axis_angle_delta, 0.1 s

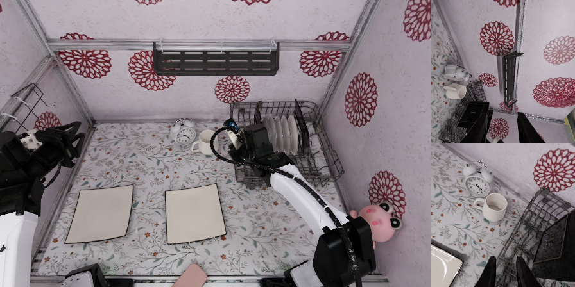R 410 -127 247, 75 33 -58, 54 -81 25, 25. L 329 317 409, 95 -25 -19, 19 -4 98, 36. Camera -112 -56 896, 63 0 -78, 0 -100 0

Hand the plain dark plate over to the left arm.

right position: 2.3 -5.5 0.7; rotation: 0.47 0.57 -0.67 20.7; gripper: 2.5
left position: 0.0 0.0 0.0; rotation: 0.08 -0.14 -0.99 0.1; gripper: 3.6
